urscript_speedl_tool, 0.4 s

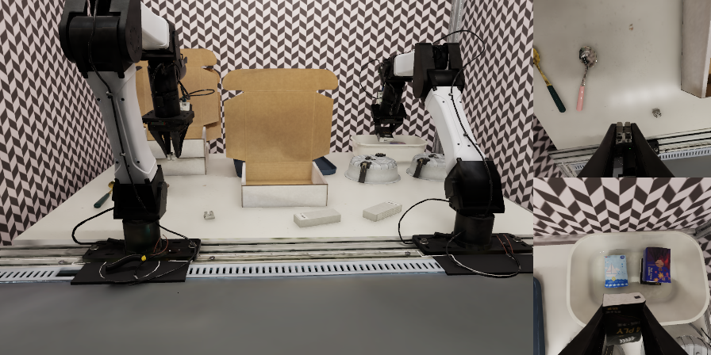R 387 234 1249, 5 85 53, 100 -4 -4, 37. L -215 207 852, 2 99 15, 99 1 -16, 17. Camera 340, 0 30 95, 100 0 0

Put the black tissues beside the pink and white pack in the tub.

speedl(in_tool([-0.012, 0.009, 0.101, 0.00, 0.02, 0.01]), a=5) # right
rq_move(165) # right
speedl(in_tool([0.000, 0.000, 0.000, 0.00, 0.00, 0.00]), a=5) # left
rq_move(255) # left
